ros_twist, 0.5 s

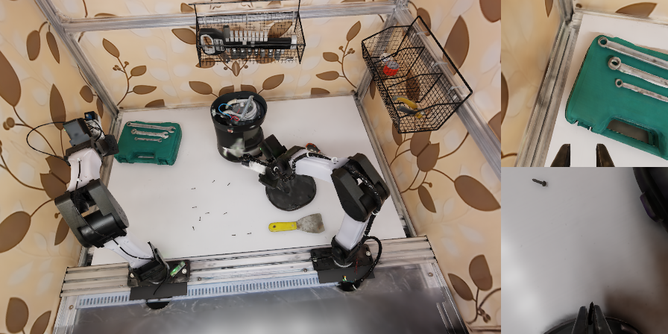R 302 -68 51, 24 34 -91, 90 -43 8, 4. L 424 474 174, 69 13 -71, 18 -98 -1, 19. Camera -190 -1 956, 52 -2 -86, -8 -100 -2

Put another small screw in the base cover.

right_twist: {linear: {x: -0.015, y: -0.097, z: -0.008}, angular: {x: -0.11, y: 0.04, z: 0.07}}
right_gripper: {position: 0.000}
left_twist: {linear: {x: 0.000, y: 0.000, z: 0.000}, angular: {x: 0.00, y: 0.00, z: 0.00}}
left_gripper: {position: 0.019}
